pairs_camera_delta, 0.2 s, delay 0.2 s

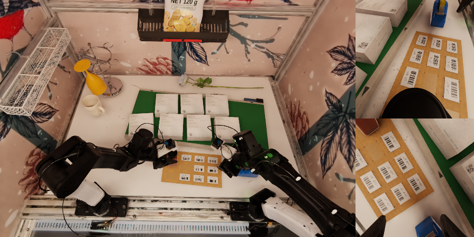R 190 172 819, -34 20 92, 60 -70 38, 70. L -18 166 870, 83 18 52, 17 81 -56, 43. Camera 886, 1 -54 -84

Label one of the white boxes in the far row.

R: position x=-44 y=-30 z=+13 rotation rx=+7.5 ry=+8.7 rz=+23.6 grip=-6 | L: position x=-5 y=+1 z=+6 rotation rx=+1.0 ry=-1.5 rz=-1.5 grip=-43
